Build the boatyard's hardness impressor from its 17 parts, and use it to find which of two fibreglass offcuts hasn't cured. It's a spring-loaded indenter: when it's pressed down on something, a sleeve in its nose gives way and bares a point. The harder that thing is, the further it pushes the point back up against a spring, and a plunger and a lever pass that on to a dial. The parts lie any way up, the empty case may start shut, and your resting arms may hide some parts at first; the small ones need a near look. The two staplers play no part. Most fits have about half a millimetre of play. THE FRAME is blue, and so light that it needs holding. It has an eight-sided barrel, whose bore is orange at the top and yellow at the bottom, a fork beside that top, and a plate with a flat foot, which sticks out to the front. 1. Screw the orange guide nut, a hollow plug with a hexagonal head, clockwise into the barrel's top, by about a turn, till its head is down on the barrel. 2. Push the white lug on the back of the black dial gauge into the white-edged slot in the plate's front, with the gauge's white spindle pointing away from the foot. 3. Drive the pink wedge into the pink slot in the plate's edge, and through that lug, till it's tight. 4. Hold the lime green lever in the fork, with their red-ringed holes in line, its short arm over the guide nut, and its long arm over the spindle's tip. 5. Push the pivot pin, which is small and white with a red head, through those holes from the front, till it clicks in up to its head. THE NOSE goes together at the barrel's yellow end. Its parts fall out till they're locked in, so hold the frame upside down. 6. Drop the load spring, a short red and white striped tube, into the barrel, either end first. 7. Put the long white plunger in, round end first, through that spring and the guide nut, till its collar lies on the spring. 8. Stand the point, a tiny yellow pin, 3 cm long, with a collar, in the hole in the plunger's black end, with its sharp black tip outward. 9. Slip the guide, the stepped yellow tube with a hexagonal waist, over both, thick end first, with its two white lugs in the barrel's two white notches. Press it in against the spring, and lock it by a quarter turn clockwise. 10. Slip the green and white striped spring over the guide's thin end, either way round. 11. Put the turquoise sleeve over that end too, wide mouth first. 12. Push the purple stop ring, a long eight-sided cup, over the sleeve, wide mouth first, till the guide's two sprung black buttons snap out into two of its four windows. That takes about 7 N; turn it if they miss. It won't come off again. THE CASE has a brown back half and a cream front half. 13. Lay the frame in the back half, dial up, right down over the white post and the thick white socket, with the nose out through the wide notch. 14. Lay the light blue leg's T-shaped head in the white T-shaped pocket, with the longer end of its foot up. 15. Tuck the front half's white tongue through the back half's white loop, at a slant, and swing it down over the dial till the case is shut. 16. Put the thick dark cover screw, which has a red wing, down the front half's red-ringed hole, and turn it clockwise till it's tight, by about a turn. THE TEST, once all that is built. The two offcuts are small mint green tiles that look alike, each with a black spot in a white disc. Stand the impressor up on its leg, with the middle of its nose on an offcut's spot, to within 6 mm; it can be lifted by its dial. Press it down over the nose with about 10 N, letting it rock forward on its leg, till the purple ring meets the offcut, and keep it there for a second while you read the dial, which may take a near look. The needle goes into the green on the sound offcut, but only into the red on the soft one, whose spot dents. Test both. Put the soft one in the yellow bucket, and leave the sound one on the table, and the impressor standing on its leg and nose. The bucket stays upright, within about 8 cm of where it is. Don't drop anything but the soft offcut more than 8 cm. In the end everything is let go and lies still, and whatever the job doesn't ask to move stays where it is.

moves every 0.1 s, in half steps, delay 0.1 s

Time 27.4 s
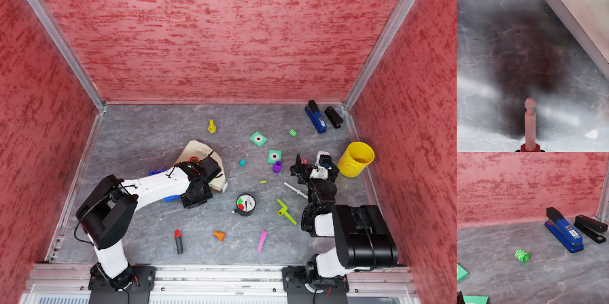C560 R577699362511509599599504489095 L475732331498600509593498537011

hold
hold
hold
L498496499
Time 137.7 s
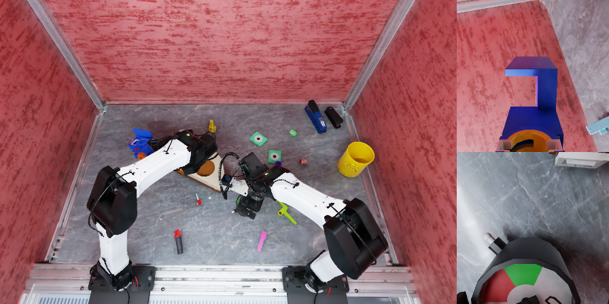C560 R518720328476596512538498593089 L438684362420532551518594470036

R498528486
R500522485
R500516485
R502514485
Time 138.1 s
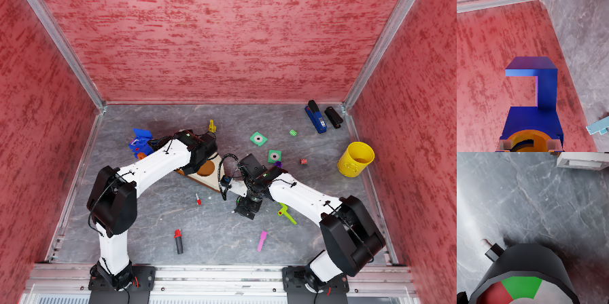C560 R518722328475596512537498593089 L438684362420532551518594470036

R503514482
R504512484
R502506491
hold
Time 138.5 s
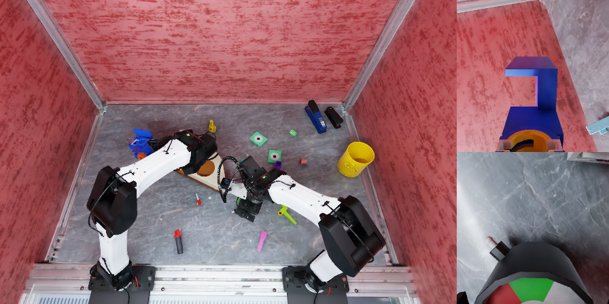C560 R518723326476597510537499593089 L438684362420532551518594470036

hold
hold
R500500500500500500460
R500500500500500500460
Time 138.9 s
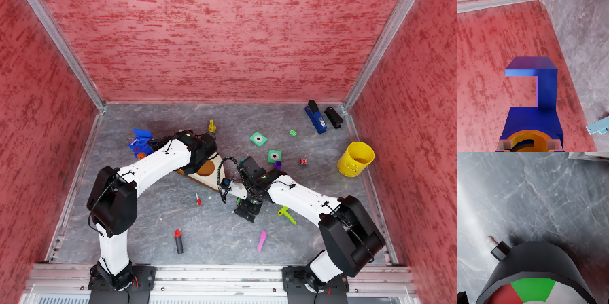C560 R518723326476597510537499593080 L438684362420532551518594469036

R500500500500500500460
R500500500500500500460
R500500500500500500460
R500500500500500500460
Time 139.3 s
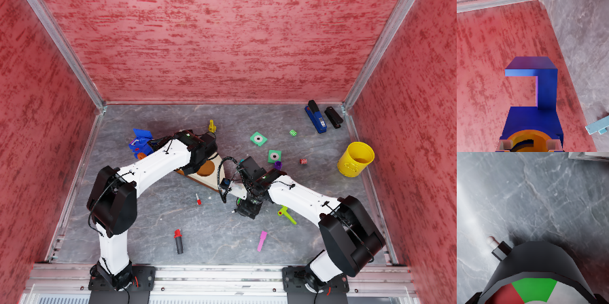C560 R518723326477597510537499593068 L438684362420532550518593469036

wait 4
L524502481504508499490
L547504462508516498490
L566504446513522494490
L561500458513520494490
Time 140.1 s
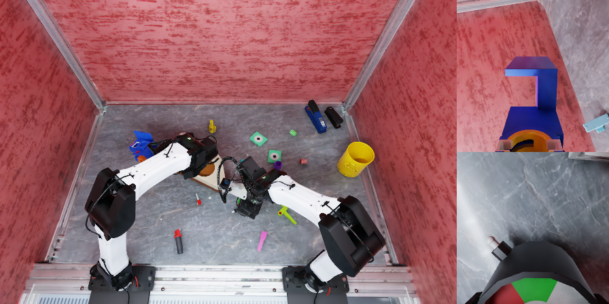C560 R518723326477597510537499593068 L441685358422532554518594470036

L553500454515518494490
L548502449515518494490
L553506437517522493490
L543500452513518496490
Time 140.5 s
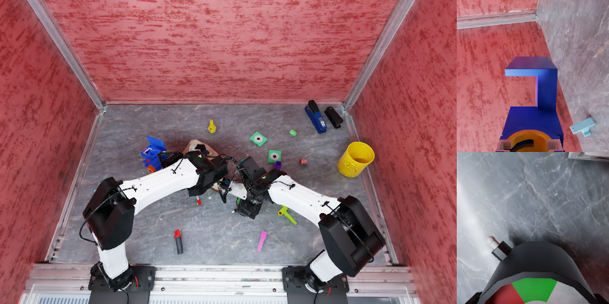C560 R518723326477597510537499593068 L450686350430531564519595474036

L540496451513520496490
L539496447513522496490
L543496438515526496490
L559488435515532496490
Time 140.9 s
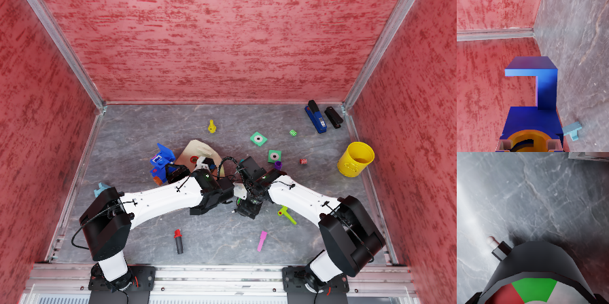C560 R518723326477597510537499593068 L457687341439531573521595477036

L562482439515534496490
L554478447515532500490
L555470453511532503490
L560464456510534507490
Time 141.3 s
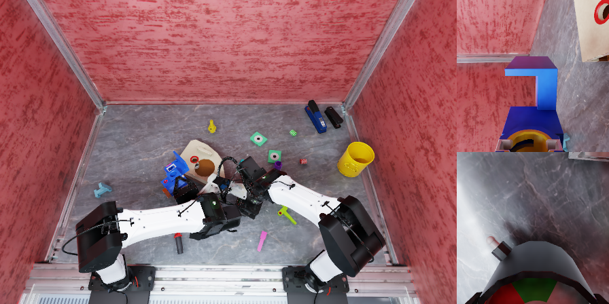C560 R518723326477597510537499593068 L467686330455530584523595478036

L563462459510534507490
L566456456509536510490
L570450455509536510490
L572444454509538510490
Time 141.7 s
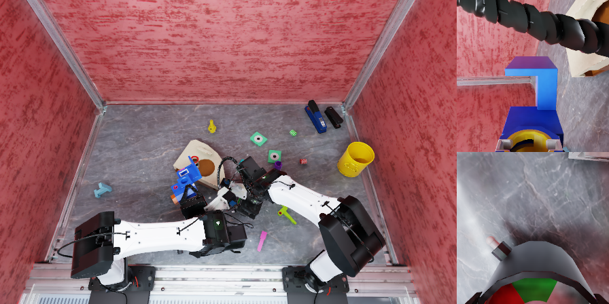C560 R518723326477597510537499593068 L476683323470528591520595477036

L576448451510538512490
L575456449508536514490
L581460448508536514490
L560472464508526514490
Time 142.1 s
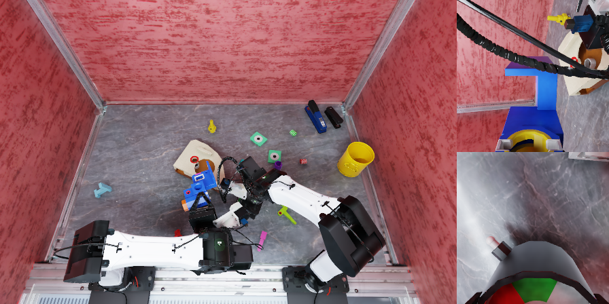C560 R518723326477597510537499593068 L487677314486528595514596474036

L565498471505520519490
L572520475501518525490
L584534472500518529490
L581554479495514533490
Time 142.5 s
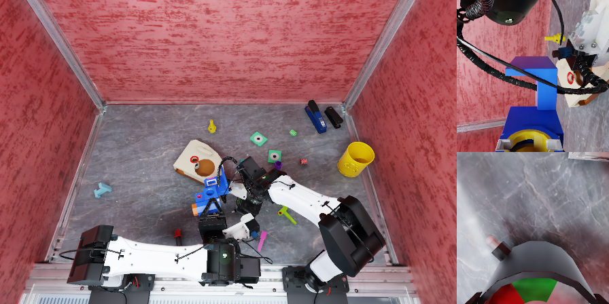C560 R518723326477597510537499593068 L495676310494527596506596474036

L578576482488510532490
L575600487483506534490
L552594487480502526490
R498484499 L535588486476500517490
